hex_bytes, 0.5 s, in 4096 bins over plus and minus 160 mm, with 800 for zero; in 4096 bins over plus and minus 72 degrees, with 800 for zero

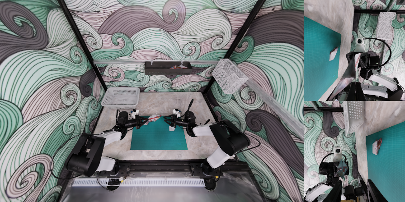R 108 670 377, -93 19 32, 17 98 -7, 40. L -35 638 353, 92 19 34, 17 -98 9, 1. Camera 800, 0 76 65, 100 0 0

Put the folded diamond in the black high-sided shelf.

74E7DA82B87087A8348FB8017F67FD8037FF7FCFFF
